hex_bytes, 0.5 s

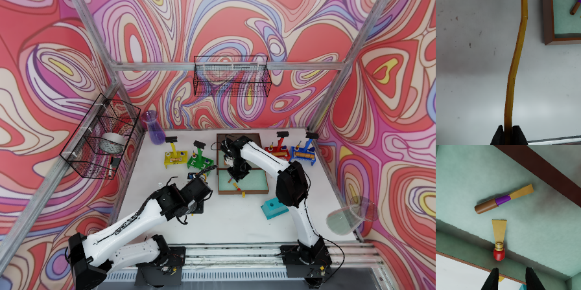R 99 799 442, 7 99 -8, 84 -1 54, 24. L -103 719 287, 7 91 41, 100 -6 -4, 6. Camera 885, -1 77 64, 100 1 0

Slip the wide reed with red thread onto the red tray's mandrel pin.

7FE7A28398397D1856BD7800800800800800800FFF
